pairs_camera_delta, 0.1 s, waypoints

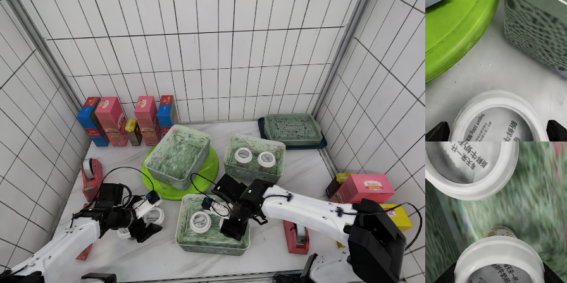R 61 274 735, -20 59 78, 35 -70 62, 70. L -208 268 777, 55 26 79, 53 62 -58, 91. Camera 818, -2 -66 -75

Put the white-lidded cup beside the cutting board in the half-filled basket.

R: position x=-2 y=-2 z=+1 rotation rx=+0.7 ry=-0.5 rz=+0.4 grip=-11 | L: position x=+0 y=-1 z=+0 rotation rx=+0.2 ry=+0.0 rz=+0.0 grip=+1
